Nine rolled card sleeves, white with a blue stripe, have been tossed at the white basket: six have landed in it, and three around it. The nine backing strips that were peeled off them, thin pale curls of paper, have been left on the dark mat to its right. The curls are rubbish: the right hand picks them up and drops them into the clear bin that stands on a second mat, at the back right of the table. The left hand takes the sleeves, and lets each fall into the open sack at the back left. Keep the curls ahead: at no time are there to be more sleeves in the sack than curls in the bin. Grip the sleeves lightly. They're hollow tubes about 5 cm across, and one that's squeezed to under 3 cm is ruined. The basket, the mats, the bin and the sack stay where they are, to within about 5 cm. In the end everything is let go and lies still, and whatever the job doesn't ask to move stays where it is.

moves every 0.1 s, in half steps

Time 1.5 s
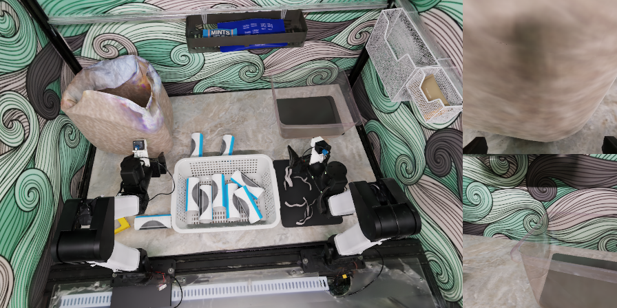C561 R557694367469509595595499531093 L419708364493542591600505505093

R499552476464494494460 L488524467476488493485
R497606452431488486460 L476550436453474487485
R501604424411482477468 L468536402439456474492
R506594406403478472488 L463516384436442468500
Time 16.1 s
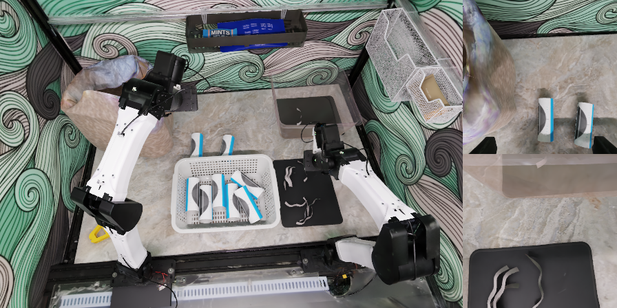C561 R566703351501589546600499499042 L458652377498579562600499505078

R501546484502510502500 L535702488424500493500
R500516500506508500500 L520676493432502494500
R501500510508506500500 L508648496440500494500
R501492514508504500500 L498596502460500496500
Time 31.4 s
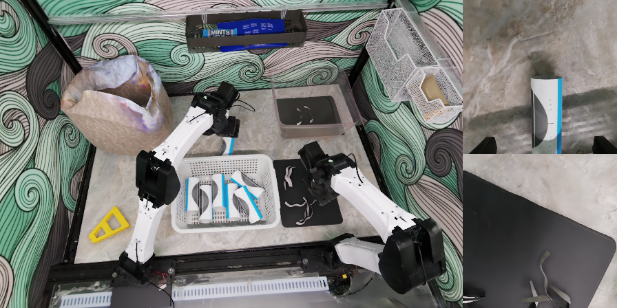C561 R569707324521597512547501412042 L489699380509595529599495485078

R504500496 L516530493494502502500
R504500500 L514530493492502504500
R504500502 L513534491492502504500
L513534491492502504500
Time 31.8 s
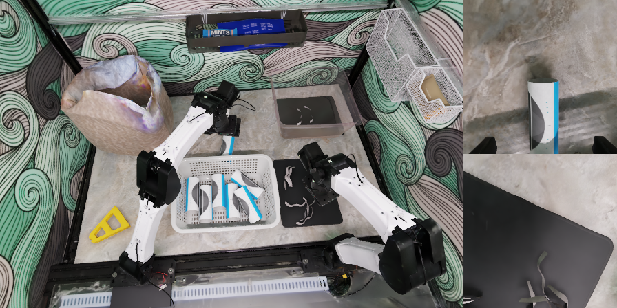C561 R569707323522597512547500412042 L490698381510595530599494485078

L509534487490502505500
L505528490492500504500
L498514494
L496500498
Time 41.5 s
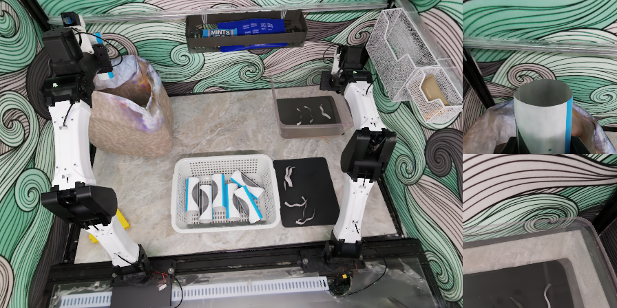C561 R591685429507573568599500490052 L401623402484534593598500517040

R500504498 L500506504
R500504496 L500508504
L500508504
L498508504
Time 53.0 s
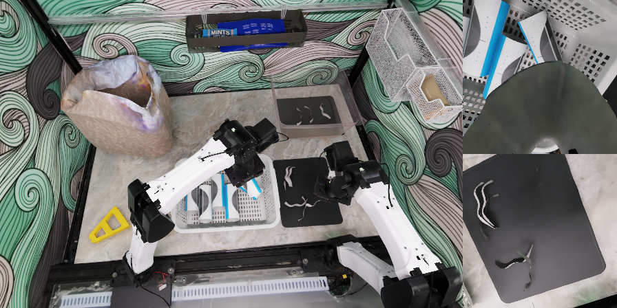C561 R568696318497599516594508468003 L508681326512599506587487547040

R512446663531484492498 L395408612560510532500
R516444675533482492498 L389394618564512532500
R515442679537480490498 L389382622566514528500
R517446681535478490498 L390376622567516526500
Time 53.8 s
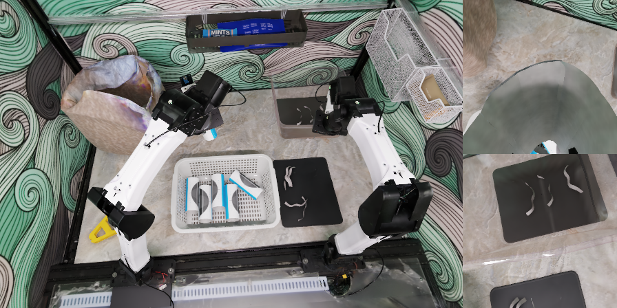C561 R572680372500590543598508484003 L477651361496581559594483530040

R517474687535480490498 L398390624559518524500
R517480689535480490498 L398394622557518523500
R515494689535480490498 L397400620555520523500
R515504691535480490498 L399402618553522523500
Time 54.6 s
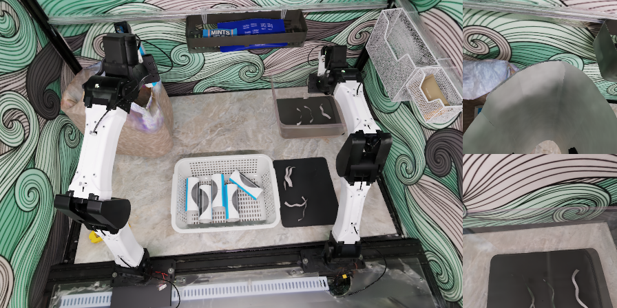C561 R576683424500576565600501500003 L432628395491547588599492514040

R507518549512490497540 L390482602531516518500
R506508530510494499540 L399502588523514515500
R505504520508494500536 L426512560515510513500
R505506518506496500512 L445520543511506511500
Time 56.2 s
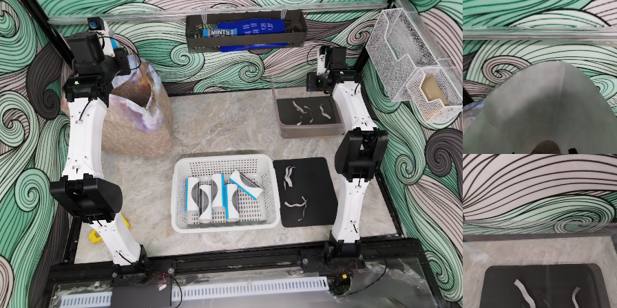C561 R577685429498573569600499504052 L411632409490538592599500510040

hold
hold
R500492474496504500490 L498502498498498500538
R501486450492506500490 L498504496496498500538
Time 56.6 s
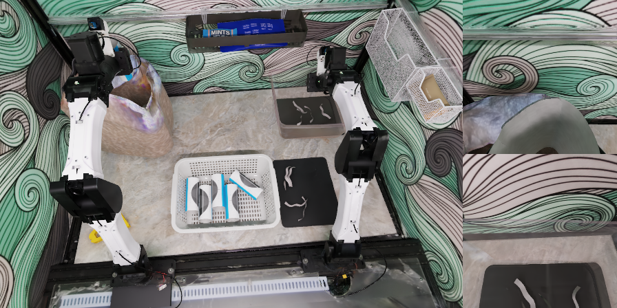C561 R577688428498574567600500504045 L411632409490538592599500510067

R498474406486508501494 L512514473488496499521
R495436377490512501500 L527522450480496499500
R489410353494514500500 L557526413470494500500
R481410343494514500500 L581520379466494500500
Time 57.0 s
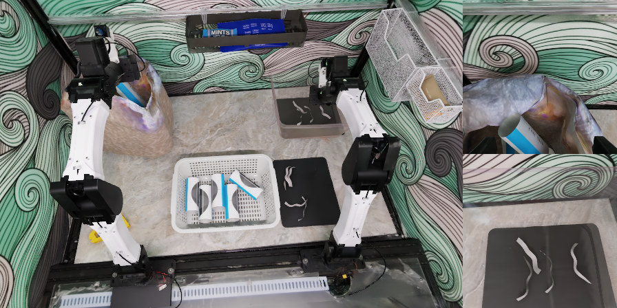C561 R576686409500581558600500500042 L414639404489548587599502511078

R478440334490516501500 L607506352466496500500
R480474331484516501500 L608504340468496500500
R482500329482518501500 L602522342466494500500
R484510331482518501500 L595546345462492500500
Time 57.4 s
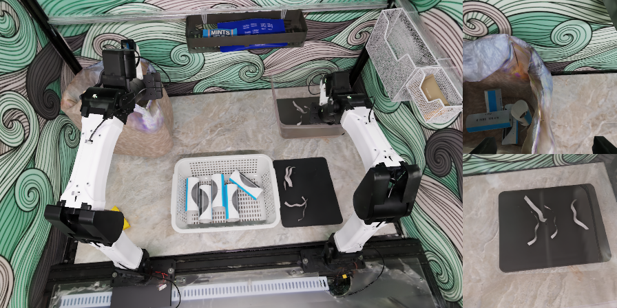C561 R572683387502585552600500496042 L433638386492558581600503507078

R484516333482518501500 L591564353460490498500
R484520337484518501500 L589572355460490498500
R484530339484520501500 L585576357462490498500
R484540339482520501500 L583576361464490496500
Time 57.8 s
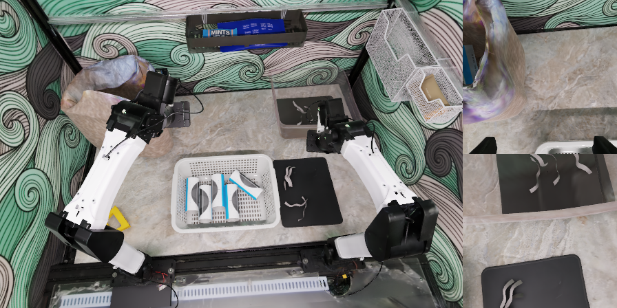C561 R567689358503591542600501491042 L455651364496575566600503503078

R485548343482520501500 L578580364464488496500
R487554345482522499500 L576582368466488494500
R489562347482522499500 L576588372466488494500
R489564351482524499500 L576590376466488494500
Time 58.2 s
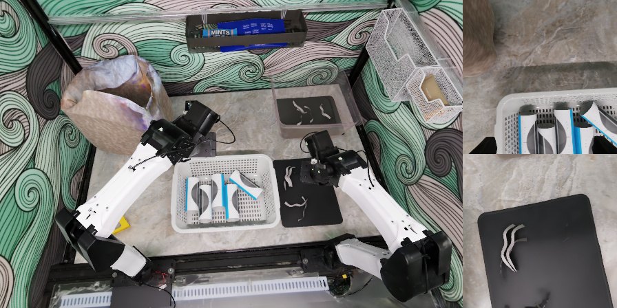C561 R562699333504595532599501487042 L472666345499586551600501501078

R494560369484524501500 L575592382466488492500
R495556385486524501500 L579602385462488492500
R501542416490522499500 L579616389460490494500
R504530438494520500500 L581624391458490495500
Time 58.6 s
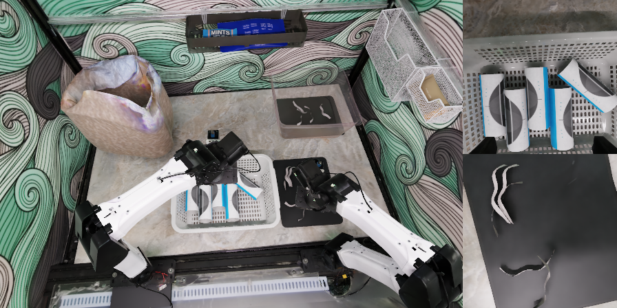C561 R558707317503597525598501483042 L485680331502593537600498501078

R510514465498518498500 L568612402464490498500
R513506479500514498500 L557598413468490498500
R515500489502510496500 L532570434478490503500
R517500489502506494500 L513552449484492505500
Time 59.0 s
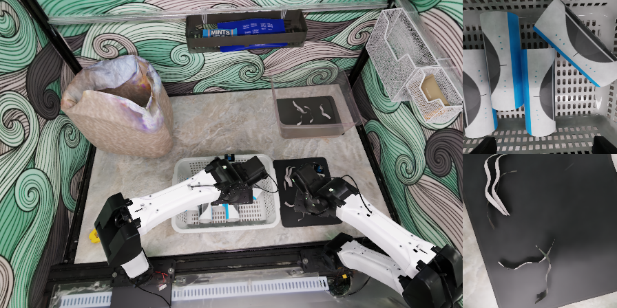C561 R558709314503597523597502477042 L497698317503598521600497503078

R517500491502504494500 L498528466490492507500
R517498491500504494500 L489514475494494508500
R514498493500504494500 L485506481496496508500
R510500495 L483504481495498510500
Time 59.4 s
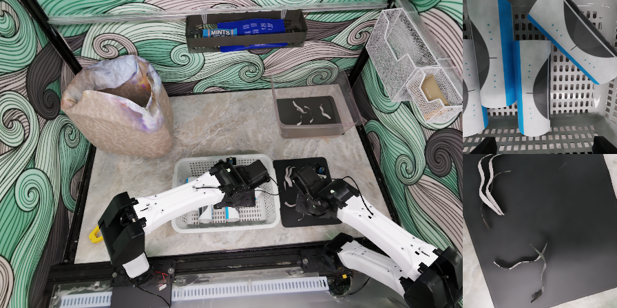C561 R559709313505597524597501475042 L499700316503598519600496506078

R506500496 L481504481495498510500
L481504481495498510500
L483504483497498510500
L483504487498500508500
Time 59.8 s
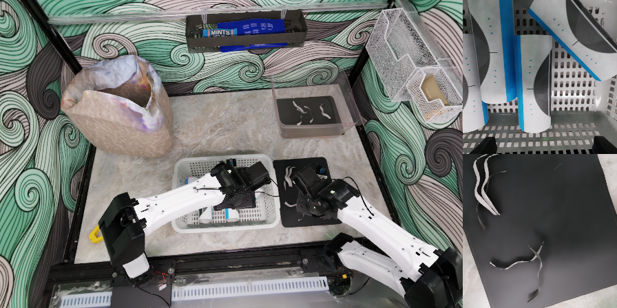C561 R560709313507597524597499475042 L498700314502598518600497506078

L486502493498500506500
L490500499
L496498502
L498496504
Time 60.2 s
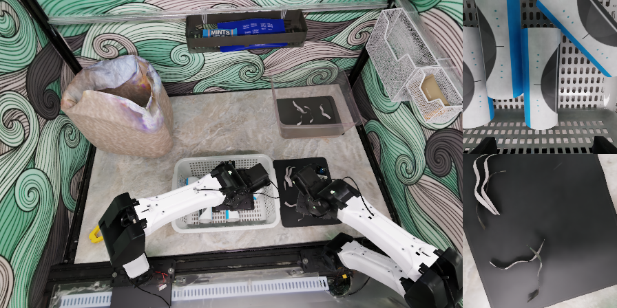C561 R560709313507597524597499475042 L497701313500599517600499506078

L500496504
L500496504
L500496504
L500496502
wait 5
R489516513506498506500 L513518509506500494500
R480532527511498511500 L523536517509500489500
R480558527511498509500 L521568517509500489500
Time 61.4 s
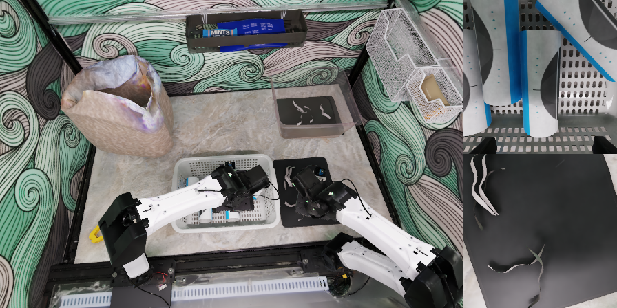C561 R559713313506597525597501475042 L497704314500598518600499506078

R480574527510498509500 L519588515509500490500
R487572519506498506500 L513588509504500494500
R489560513504498504500 L512580507502500498500
R489538513506498504500 L510564507
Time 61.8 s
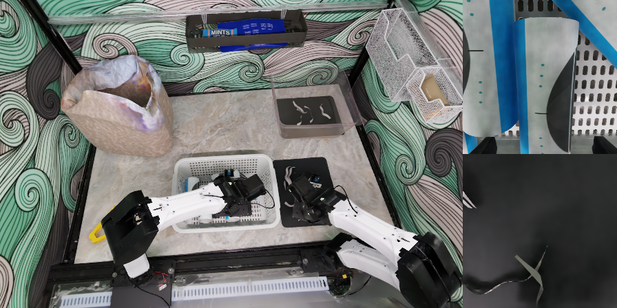C561 R560725313507597524597500475042 L496716314500598519600498506078

R491528510504498504500 L506552502500500500500
R494518508502498502500 L504538502
R496514504 L502530500498500502500
R496510504 L502524500
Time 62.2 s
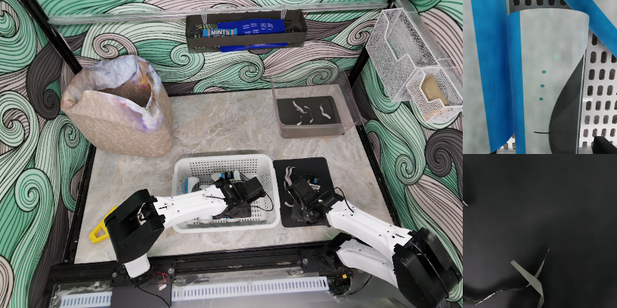C561 R560728313506597525597500475042 L496720314501598519600498506078

R496508504500498502500 L500522500
R498510502498498500494 L500520498498500504493
R498510502500498500494 L500520498498500504493
R496508502500498502473 L498520498498500504475
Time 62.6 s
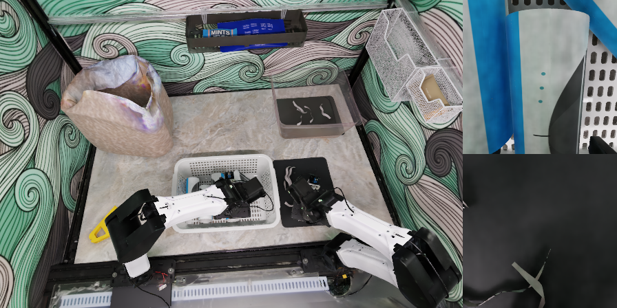C561 R560728314506596525597500475031 L496721314501598519600498506067

R496508500498498502476 L498520500498500504478
R498508496496498502475 L498516500498500504477
R498510494494498502486 L498508498498500502488
R500510492 L494502496498500502493
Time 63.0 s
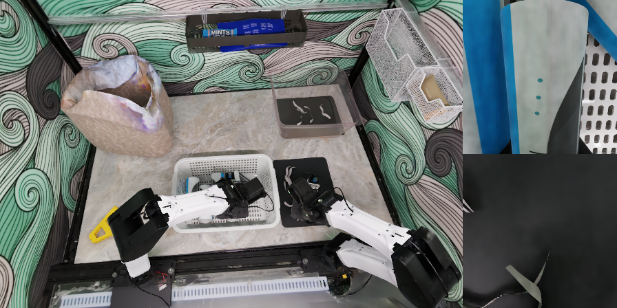C561 R559728315506596527597501475002 L496722314500598519600499506041

R501510490494498500500 L490504491496500506500
R503510488492498500500 L483488489496500508500
R505510486492498498500 L479470487493500510500
R509504479488498495499 L473428482495500510500
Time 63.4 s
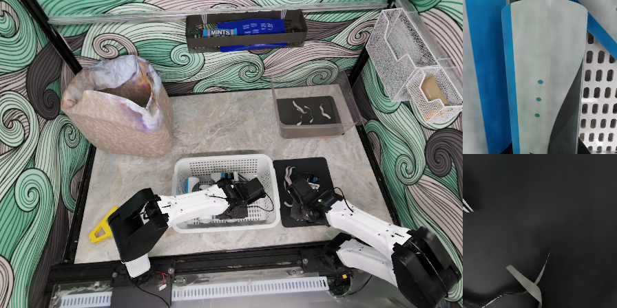C561 R559728315506596527597501475002 L495721313497598518600502506040

R516498473486500493499 L473386482498500506500
R520472465485500491499 L485338491504500494500
R526446460483500489499 L490308495509500487500
R518392475496498498499 L502328500513500481500
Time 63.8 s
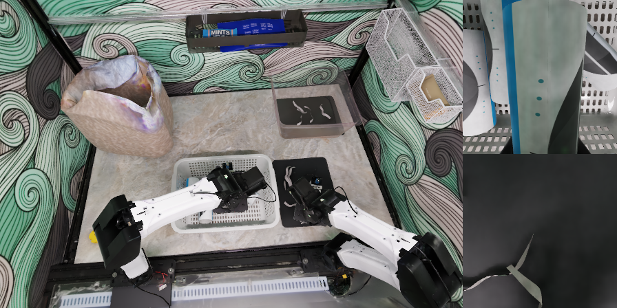C561 R562723311509597522597496475002 L496699314503598521600496506040

R507352488508498504499 L508358502513500481500
R496354504517498511499 L500420498507500490500
R489378511519500511499 L496458496
R496436504510500505499 L494478494
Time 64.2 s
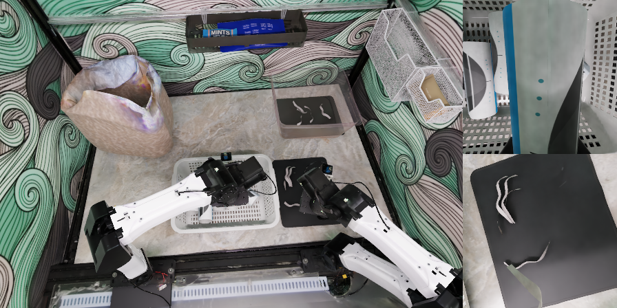C561 R559701314500594535597508477002 L496688315507597524599491506040

R502472500 L496478494
R504488498 L500478496
R504490502 L502478496504502494500
R502488504 L502478498504500494500
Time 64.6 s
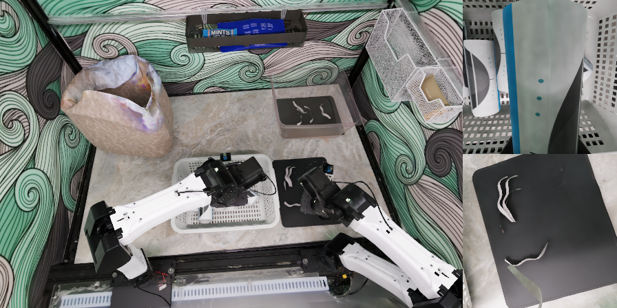C561 R559700313501594534597507477002 L496687314507597524599492506040

R500488506 L502480498504500494500
R500488506 L502486500
R500490506 L502494502
R500494504
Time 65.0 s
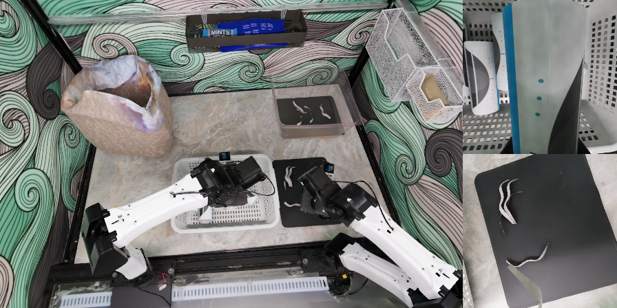C561 R559699313501594535597508477002 L496685314509596526599490505040

hold
hold
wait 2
R500488528504498502499 L479482509504498506500
R501476556508496504499 L457464517507498512500
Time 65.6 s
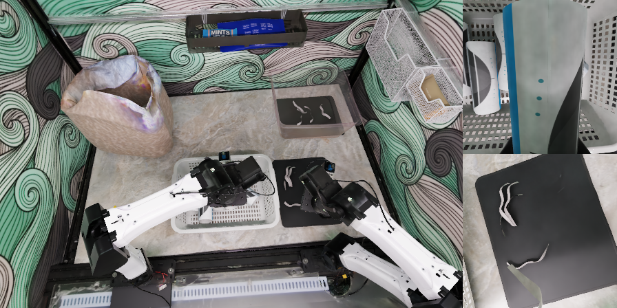C561 R560698314501594535597508476002 L496685314508596526599490506040

R508460599514494503499 L432432536515496515500
R509454625516486501499 L413410549519496515500
R515446647518480499499 L400390564525494514500
R519442657520474497499 L394382570527496514500
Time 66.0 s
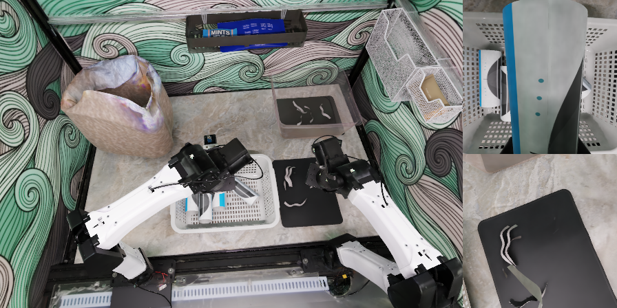C561 R565692331504592539595508471002 L487671321504593535599492509040

R522444664522472495499 L393384572527498516500
R522444666522472493499 L395390576525498516500
R524450666520474493499 L395398578525500516500
R524454668520476493499 L397404582525502516500
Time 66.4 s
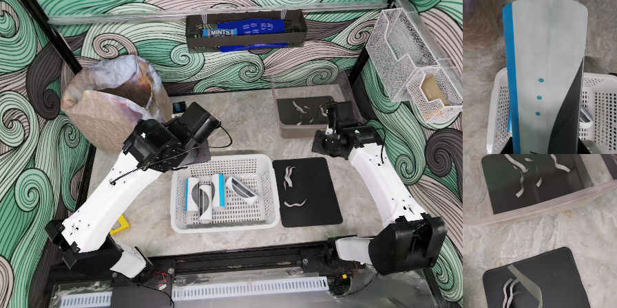C561 R572683360506588547597506478002 L469647335501585553599490514040

R526460668520476493499 L399414588525502516500
R528466668520478495499 L404418596525504516500
R528476670520478495499 L405428607527504516500
R530484672520480495499 L407436615527506516500
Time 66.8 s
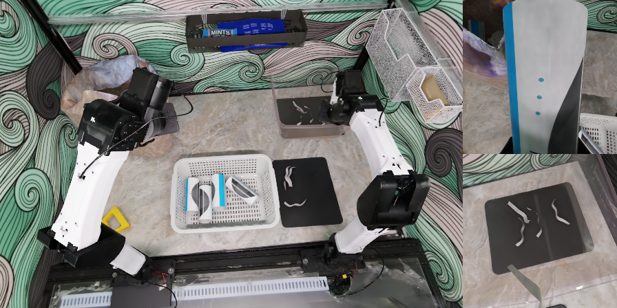C561 R578678383506584553598504483002 L453632348496576565598490517040

R528498674520480495499 L404440622529508514500
R528508674520480493499 L406438633535510512500
R525524656518482495499 L401444640539510512500
R522534636516484495499 L399450646541512513500
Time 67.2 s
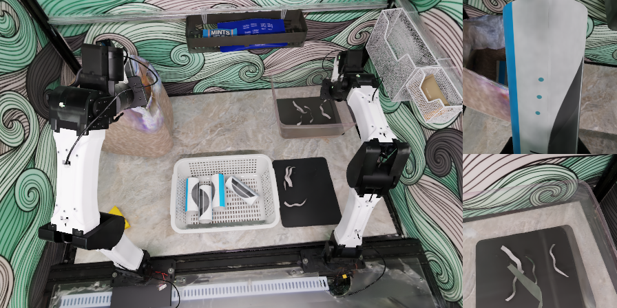C561 R586680413507579561599501488002 L430623366487564576598494521040

R512534599512486497499 L395456650545510515500
R506530572510486499499 L391464652547510515500
R497520544508488498540 L389486648545508517500
R494512526508490500540 L387504645543508517500
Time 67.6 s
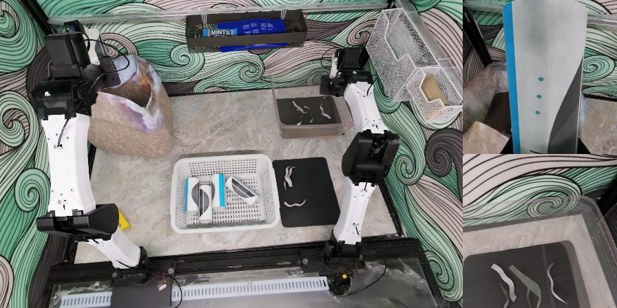C561 R588685422507577563600499490028 L410621384481549585597496524040

R493506520506492500536 L398526630535506516500
R493508516506492502512 L409536615529506514500
R493508514504492502506 L433538586519506511500
R493510514504492502500 L450538563512506507500
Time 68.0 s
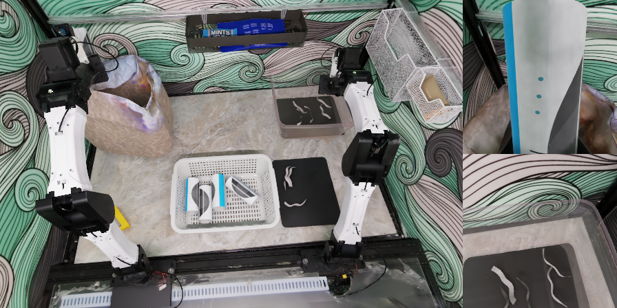C561 R588684422507577564600499491051 L395630397477542588597499526040

R493510514504492502500 L471522542510506507500
R493510514504492502500 L486512531508506504500
R493512512502494502500 L494508526508506504500
R496514508 L495508524506506502500
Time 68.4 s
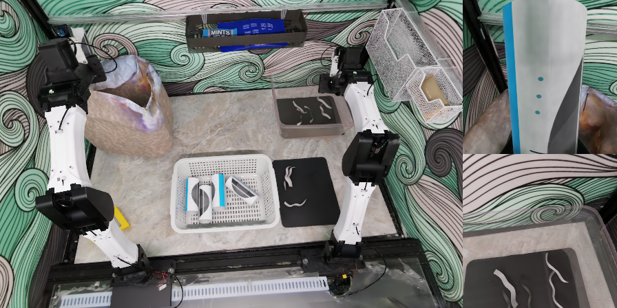C561 R587684424505575566600500493051 L393631398476540588597499526040

R496516504 L495510524504506502500
R498510500 L495510522504506502500
L495510520504506502500
L495508514
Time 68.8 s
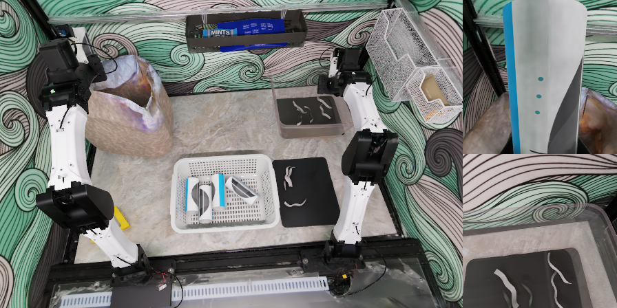C561 R587685424504576565600500494051 L392632400478539589597500524040

L498504508
L500500504
hold
hold
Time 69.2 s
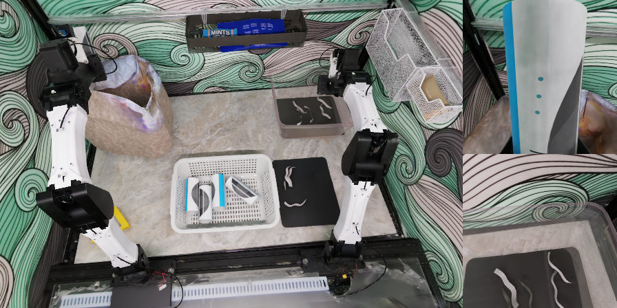C561 R587686424504576565600500494051 L392632401479538590597500523040

hold
hold
R500496498
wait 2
R500496498
hold
R500496500
R500496500
R500496500
R500496500
R500496500
R500496500
R498492470492504502491 L502502498498500498539
R496490440484510501491 L506502498496502498539
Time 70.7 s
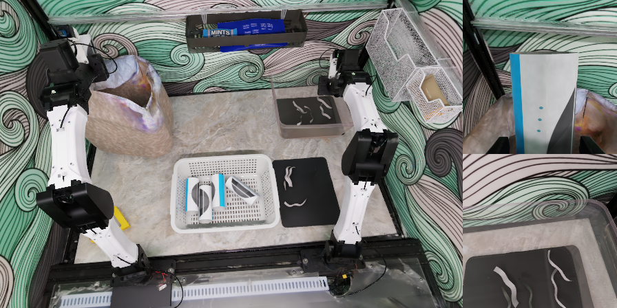C561 R587687423504578563600500494046 L392632401479538590597500523067

R488478397478518505494 L533502484494516502521
R484460367476524507500 L558498471490530507500
R473452348475528509500 L599500448485550517500
R464458340475530511500 L631492422484566525500
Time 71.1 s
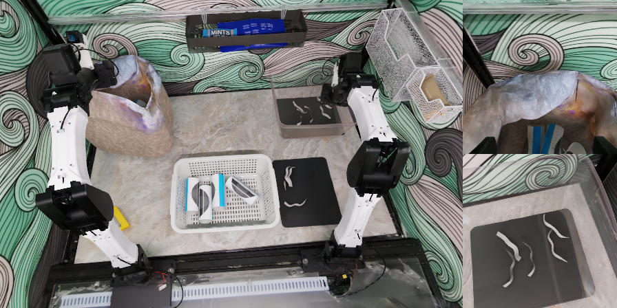C561 R585682403507585553599502484042 L398637398489546588599504510078

R462486333471532512500 L658494399484578531500
R462510331469534512500 L671500392486586537500
R462530333467536514500 L667524392482590541500
R462538337469536514500 L661548395479590543500
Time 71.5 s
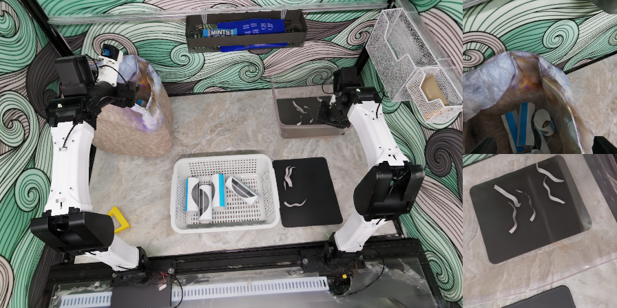C561 R579681381507591541596505472042 L419638385512553584595517475078

R461546343469536514500 L652566399477590543500
R461552345471536512500 L648574397475588543500
R461560351471536512500 L642572396477588543500
R459568353471536514500 L639572394479590543500
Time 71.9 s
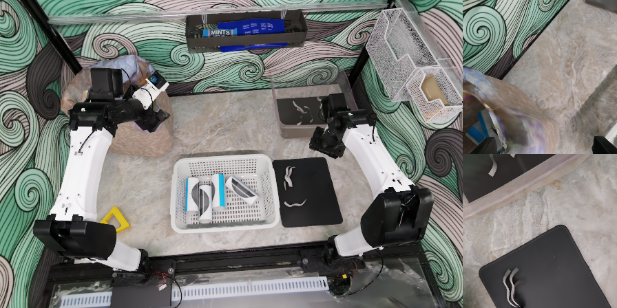C561 R572689356506597525590506457042 L442650372533568565570528435078

R458574359471536514500 L633574394479590543500
R456580361469538516500 L629578396479590543500
R461574377471534514500 L624586399477588543500
R466568392475534513500 L620600405473586544500
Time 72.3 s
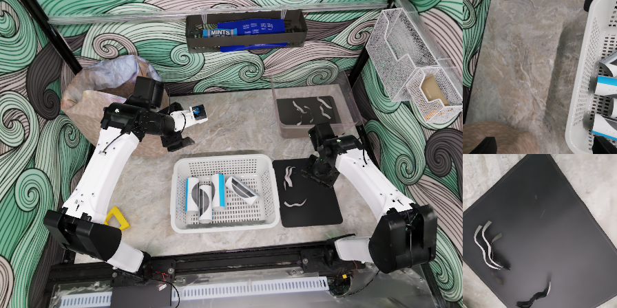C561 R565703332502600508582503442042 L468663356543583536521530407078

R477552418481528509500 L614604407473586546500
R484538437486522505500 L610596408473586544500
R492520465490516501500 L608586410475586543500
R495510480494510500500 L605582412476584541500
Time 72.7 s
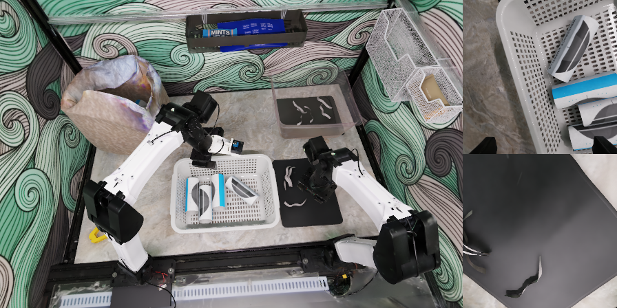C561 R562709324499600503576502435042 L489680344533594506472516405078

R499506488496506500500 L593576419478576537500
R499506488 L581568427480568533500
R501504486 L559546445487552523500
R501504486 L547530459491540515500
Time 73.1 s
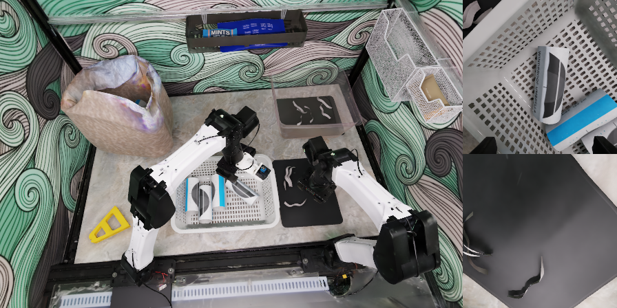C561 R562709324499600503574503433042 L504691336520598491443505418078

R501504486 L520510471493526510500
R501502488 L503500478494514506500
R503500490 L493496482494508506500
R502500494 L493496482494506506500
